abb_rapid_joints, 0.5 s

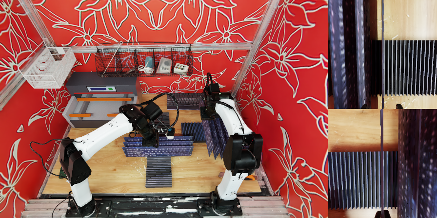R joints 3 103 94 -63 2 2, 404 -291 165, 31 -1 -95, 1 -100 1, 2. L joints -47 108 102 -72 13 43, 245 -16 175, -2 -32 -95, -100 1 1, 23. Camera -125 -60 873, 64 1 -76, -1 -100 -2
T_ROB_R: MoveAbsJ [2.9,103.0,93.6,-63.4,1.8,1.7], vmax, fine, tool0;
T_ROB_R: g_MoveTo 2.3;
T_ROB_L: MoveAbsJ [-46.8,107.5,102.1,-71.5,13.3,42.5], vmax, fine, tool0;
T_ROB_L: g_MoveTo 23.1;

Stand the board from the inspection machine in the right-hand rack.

T_ROB_R: MoveAbsJ [2.7,103.9,89.2,-58.2,1.4,1.5], vmax, fine, tool0;
T_ROB_R: g_MoveTo 0.0;
T_ROB_L: MoveAbsJ [-46.6,106.9,94.4,-64.0,14.3,42.4], vmax, fine, tool0;
T_ROB_L: g_MoveTo 17.6;
